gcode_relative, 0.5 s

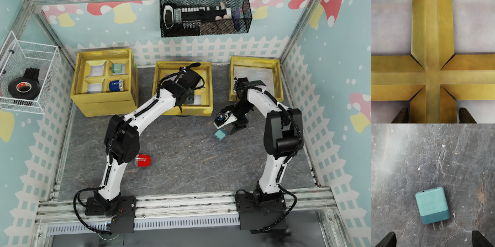R 320 -195 76, -19 36 -92, 88 47 0, 69. L 446 4 141, 55 -2 -84, -5 -100 -1, 45. Camera -121 2 979, 45 -1 -89, -2 -100 0

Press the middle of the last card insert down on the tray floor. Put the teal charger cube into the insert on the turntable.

T1 G91 G1 X-3.6 Y9.3 Z-32.8 A0.0 B0.0 C0.5 S69.0
T2 G91 G1 X8.2 Y0.1 Z16.2 A0.1 B0.2 C0.0 S61.7
